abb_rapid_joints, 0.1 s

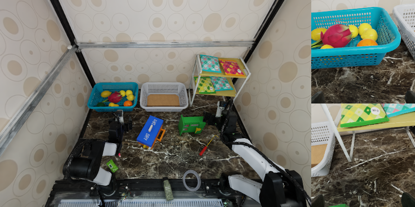R joints 7 64 34 6 7 9, 369 -286 189, 91 -2 -42, -6 -99 -9, 94. L joints -8 86 18 52 -9 2, 383 278 113, 96 3 -28, 0 -100 -8, 94. Camera -122 65 875, 64 0 -77, 0 -100 0
T_ROB_R: MoveAbsJ [6.7,64.2,34.3,6.0,6.8,8.7], vmax, fine, tool0;
T_ROB_R: g_MoveTo 93.8;
T_ROB_L: MoveAbsJ [-7.8,85.9,17.8,52.2,-8.9,2.0], vmax, fine, tool0;
T_ROB_L: g_MoveTo 93.8;

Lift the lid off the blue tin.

T_ROB_R: MoveAbsJ [6.5,62.8,33.6,3.3,7.3,17.9], vmax, fine, tool0;
T_ROB_R: g_MoveTo 86.8;
T_ROB_L: MoveAbsJ [-13.1,82.2,28.2,27.1,-14.0,-0.5], vmax, fine, tool0;
